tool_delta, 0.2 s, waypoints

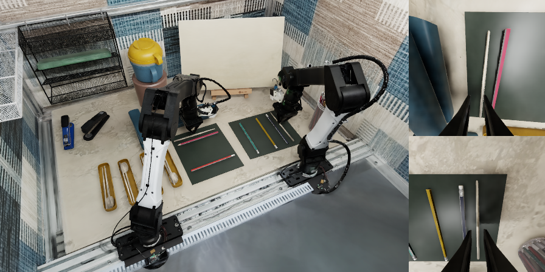R 330 815 834, -4 99 12, 93 -1 36, 22. L -50 816 780, 4 100 6, 42 4 -91, 22. Camera 851, 0 74 67, 100 0 0

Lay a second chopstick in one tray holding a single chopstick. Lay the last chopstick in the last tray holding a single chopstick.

R497500502500501499501 L508506504498502504501
